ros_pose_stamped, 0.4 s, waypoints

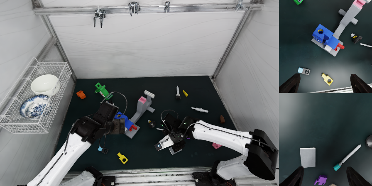R 181 -97 81, 15 12 -98, 88 43 19, 74. L 216 198 222, 51 -14 -85, -8 -99 11, 89. Camera -129 82 875, 64 -2 -77, -4 -100 -1
right_pose: {position: {x: 0.1812, y: -0.0971, z: 0.0806}, orientation: {x: 0.528, y: 0.844, z: 0.090, w: 0.034}}
right_gripper: {position: 0.0741}
left_pose: {position: {x: 0.2156, y: 0.1985, z: 0.2223}, orientation: {x: 0.962, y: -0.025, z: 0.266, w: 0.064}}
left_gripper: {position: 0.0894}

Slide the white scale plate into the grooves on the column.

right_pose: {position: {x: 0.1584, y: -0.1203, z: 0.0626}, orientation: {x: 0.559, y: 0.829, z: 0.013, w: 0.003}}
right_gripper: {position: 0.0754}
left_pose: {position: {x: 0.2158, y: 0.1985, z: 0.2224}, orientation: {x: 0.961, y: -0.021, z: 0.268, w: 0.065}}
